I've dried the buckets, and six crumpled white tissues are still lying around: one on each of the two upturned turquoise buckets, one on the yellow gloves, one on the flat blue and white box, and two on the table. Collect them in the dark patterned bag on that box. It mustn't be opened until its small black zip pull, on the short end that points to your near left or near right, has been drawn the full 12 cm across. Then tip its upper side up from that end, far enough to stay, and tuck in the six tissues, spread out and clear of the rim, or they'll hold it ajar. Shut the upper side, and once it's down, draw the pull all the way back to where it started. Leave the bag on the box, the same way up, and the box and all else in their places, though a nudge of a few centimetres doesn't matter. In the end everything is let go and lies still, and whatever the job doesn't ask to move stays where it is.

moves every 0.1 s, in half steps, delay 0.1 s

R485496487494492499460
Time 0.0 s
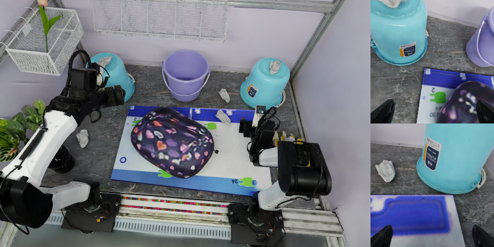C559 R581699378516538591599489488092 L435662378513566574598478502092

R470490475490482497460
R452482458486472495460
R437480447481464494478
R428492438475458494488
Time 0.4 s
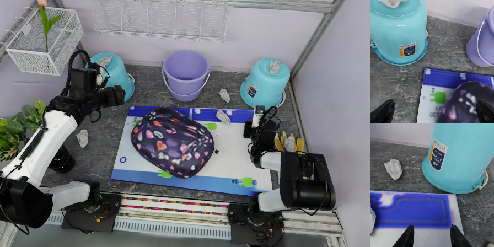C559 R578695375510539591599487495037 L435662378513566574598478502092

R426506430469456493500
R425514426465456493500
R425512426463456493500
R427504428465456493500
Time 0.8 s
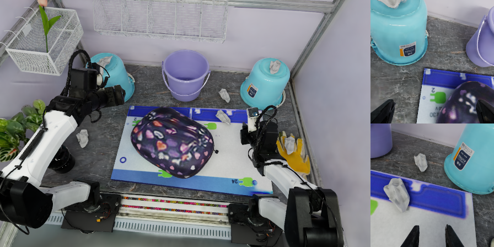C559 R567692366494547588598484515031 L435662378513566574598478502092

R430492430469456493500
R433486426469456493500
R435486423469456493500
R437486421467458493500
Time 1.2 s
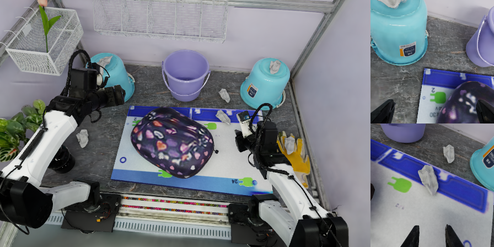C559 R557689357479558578592484537031 L435662378513566574598478502092

R437486419467458495500
R436484417465458495500
R438482417467460495500
R458488437476470496500
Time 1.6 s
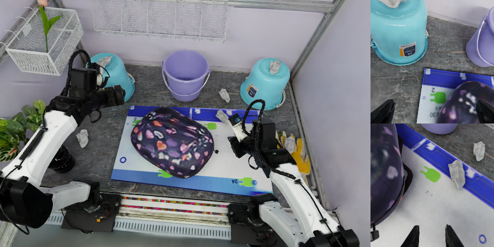C559 R548686347466569564581488557031 L435662378513566574598478502092

R461492443476474496500
R463494447478476498500
R458486452480474498500
R469488465486480499500
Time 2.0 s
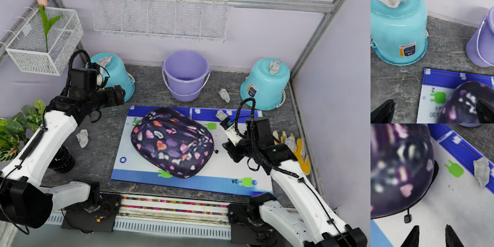C559 R541685339460577551573492568031 L435662378513566574598478502092

R473490472488484501500
R476494476488486501500
R472490478490486501500
R472488482492486503500
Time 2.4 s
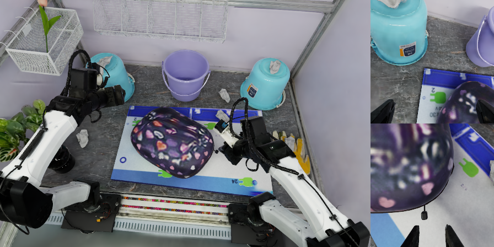C559 R538685335458580543567496574031 L435662378513566574598478502092

R475486484492488503500
R477486484492490503500
R477486484492490503500
R479488486494490503500
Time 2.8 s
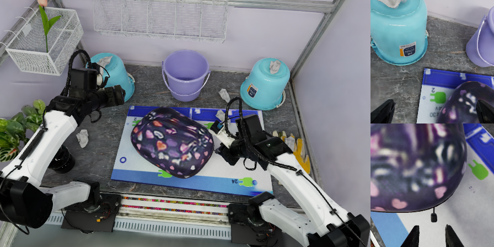C559 R535685334457582538563498578031 L435662378513566574598478502092

R485488489494494503500
R489488491496496504500
R491486493
R491486493
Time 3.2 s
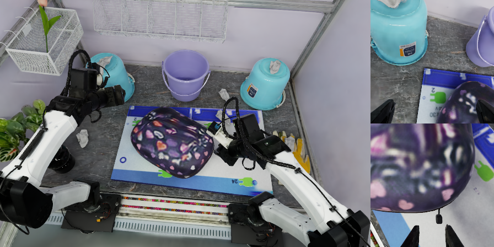C559 R533685333456583535561499579031 L435662378513566574598478502092

R491486493
R493486493
R493488495
R496490496
R498494498
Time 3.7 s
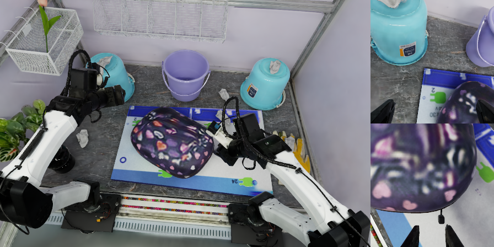C559 R533684332455583534560500580031 L435662378513566574598478502092

hold
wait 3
R507516507500502498500
R511532515498502496500
R511532515
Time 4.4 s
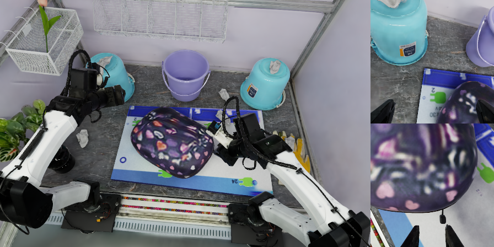C559 R532683332454582534560501580031 L435662378513566574598478502092

R511544515
R509548509497500494500
R509550509
R507542509
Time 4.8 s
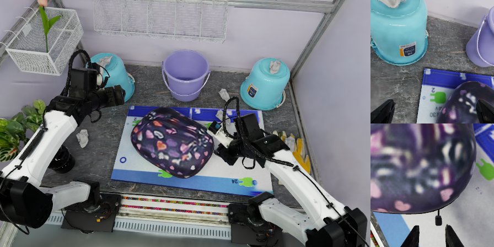C559 R534687333455583533562502579031 L435662378513566574598478502092

R507538509
R505534508
R505536506
R505538506
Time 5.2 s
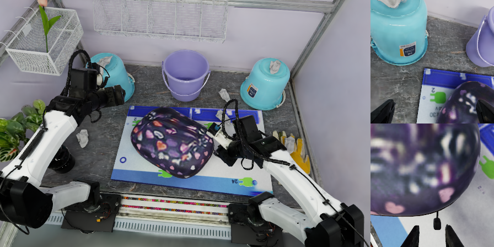C559 R534691334456583533562501579031 L435662378513566574598478502092

R507538505
R507532505
R504526504
R504520504
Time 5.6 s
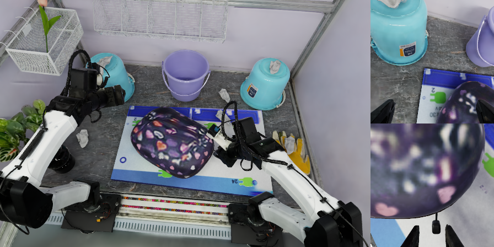C559 R534693334456584533562501579031 L435662378513566574598478502092

R504520502
R504522500
R504522500
R504518500
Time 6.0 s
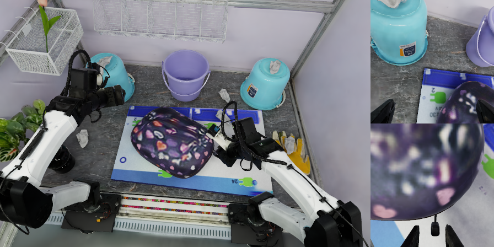C559 R534694335456583533562501579031 L435662378513566574598478502092

R504510502
hold
hold
hold
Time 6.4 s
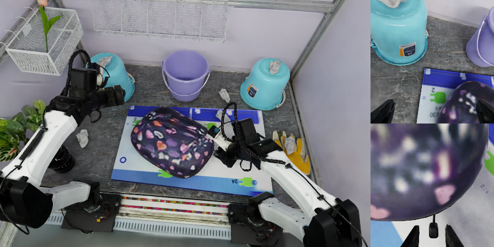C559 R535696335457584533561500579031 L435662378513566574598478502092

hold
hold
R500500496498500500476
R500500496498500500476
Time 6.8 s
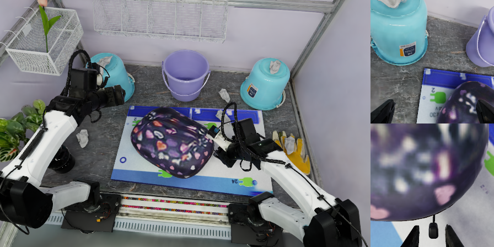C559 R535696335457584533561500579025 L435662378513566574598478502092

R500500496498500500489
hold
R491500487
R482500477
R473500466
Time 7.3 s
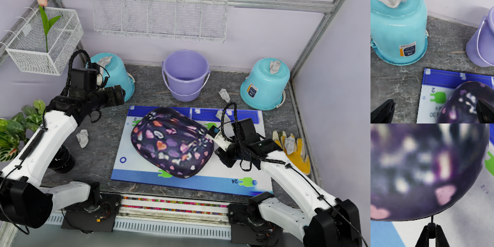C559 R534696334457584533561500579009 L435662378513566574598478502092

R468500461
R466498459
R466498457498506500500
R464498457498506500500
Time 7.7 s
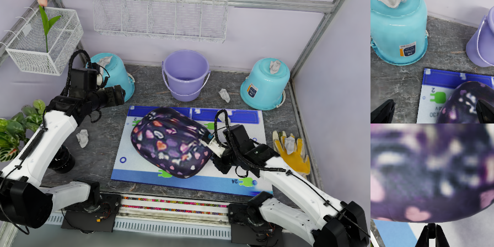C559 R529696328457584532559500580009 L435662378513566574598478502092

R466498459498508500500
R466498459500508500500
R468500461500508500500
R482500476500508500500
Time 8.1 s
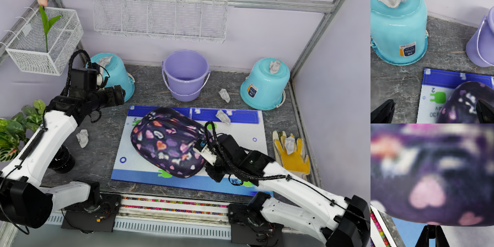C559 R522695320457584531559500581009 L435662378513566574598478502092

R484498481500508500500
R484498481500508500500
R482498477502508500500
R489498487502508500500
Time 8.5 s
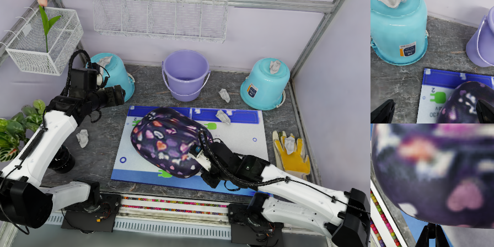C559 R518696316457584532559500581009 L435662378513566574598478502092

R491498491502508500500
R493498495502508500500
R491498493502506500500
R491496493502506500500
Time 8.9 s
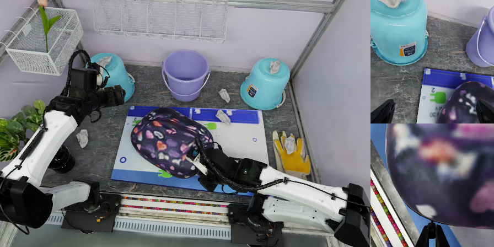C559 R516696313457584532559500581009 L435662378513566574598478502092

R491496493502506500500
R489496493502506500500
R494496497500506500500
R496496500500506500500
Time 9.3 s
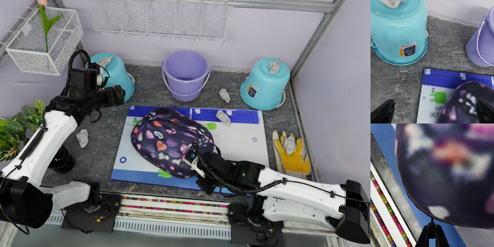C559 R515696311457584532559500580009 L435662378513566574598478502092

R498494502
R498494502
R498494502
R498494502
R498494502
